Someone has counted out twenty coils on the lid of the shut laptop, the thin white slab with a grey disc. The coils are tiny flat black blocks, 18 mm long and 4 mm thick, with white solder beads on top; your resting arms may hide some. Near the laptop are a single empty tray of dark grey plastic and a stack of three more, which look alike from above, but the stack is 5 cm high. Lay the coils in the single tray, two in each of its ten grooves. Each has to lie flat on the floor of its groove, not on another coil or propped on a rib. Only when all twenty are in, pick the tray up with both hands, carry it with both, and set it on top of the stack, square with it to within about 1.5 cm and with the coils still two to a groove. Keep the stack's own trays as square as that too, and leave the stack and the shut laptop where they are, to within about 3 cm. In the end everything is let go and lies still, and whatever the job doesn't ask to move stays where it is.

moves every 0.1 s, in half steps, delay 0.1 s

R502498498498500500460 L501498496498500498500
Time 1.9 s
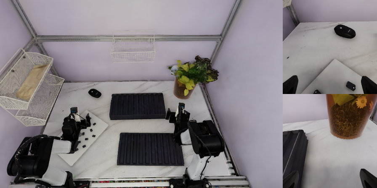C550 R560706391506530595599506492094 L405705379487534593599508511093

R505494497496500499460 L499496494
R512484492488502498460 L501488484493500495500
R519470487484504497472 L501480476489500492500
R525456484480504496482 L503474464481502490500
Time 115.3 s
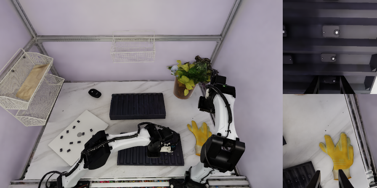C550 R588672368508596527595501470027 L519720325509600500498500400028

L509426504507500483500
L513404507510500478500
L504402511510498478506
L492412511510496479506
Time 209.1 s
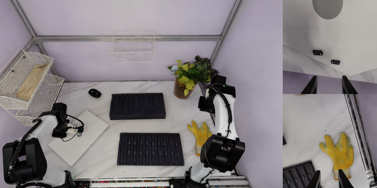C550 R588672368508596527595501470027 L382710351467594511499511401034

L478526498493512505500
L487520492493508503500
L494518487491504502500
L495518483492502500500
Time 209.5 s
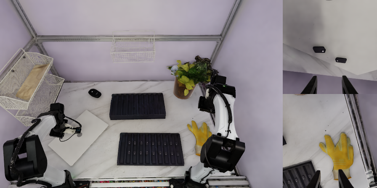C550 R588672368508596527595501470027 L379711353465593513494511401034

L497518481490502500500
L497518481492502500500
L497516481492502500500
L498510487
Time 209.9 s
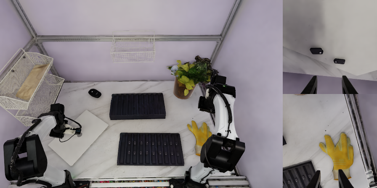C550 R588672368508596527595501470027 L378713352465593511493509401034

L499504496
hold
hold
hold
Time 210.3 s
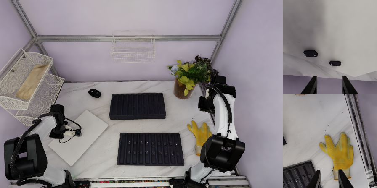C550 R588672368508596527595501470027 L378714351465593509493507401034

L501514494494500497500
L502528490489500496500
L502534490487500495500
L504532491487500495500
L503518496494500497500
L502506498
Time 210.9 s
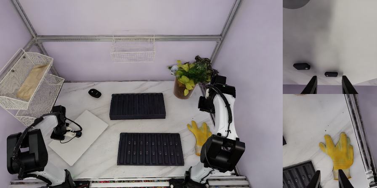C550 R588672368508596527595501470027 L378719349466594503493500400034

hold
hold
L502500500500500500475
L502500500500500500475
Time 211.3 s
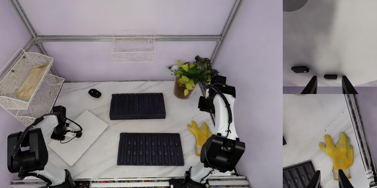C550 R588672368508596527595501470027 L378719349467594502493500400028

L501480506508500501487
L500462512516500503493
L510442512522498504493
L522426510526498503493
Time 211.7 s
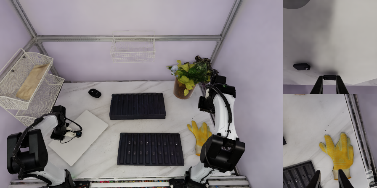C550 R588672368508596527595501470027 L378717350466594505493503400017

L560434493517498497490
L596450475506498491490
L630472459499496486490
L644482450495492483490
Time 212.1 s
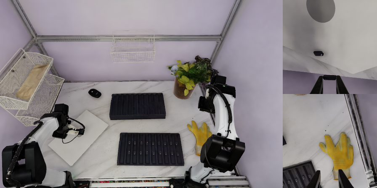C550 R588672368508596527595501470027 L388708350466593515490512401017

L650488447495488481490
L651492443495484481490
L649492445495482481490
L650490447495480481490
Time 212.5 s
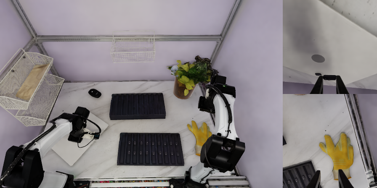C550 R588672368508596527595501470027 L413708343474596513486510401017

L651490453495478481490
L653496456493478482490
L653502456493478482490
L653504456493478484490
